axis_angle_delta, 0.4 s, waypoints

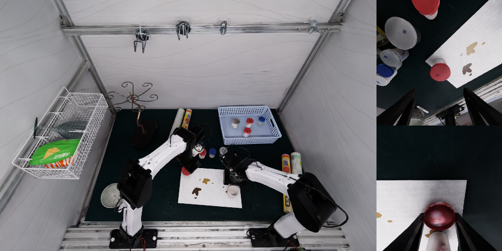R 248 -159 19, 18 -2 -98, -10 -100 0, 53. L 292 74 117, 0 0 -100, -75 -66 0, 87. Camera -83 62 905, 62 0 -78, -1 -100 -1

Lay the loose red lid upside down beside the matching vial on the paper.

right position: 0.0 0.0 -0.3; rotation: 0.38 -0.19 0.90 0.5; gripper: 8.0
left position: 0.1 -0.1 -3.8; rotation: -0.69 0.24 -0.68 0.2; gripper: 8.6
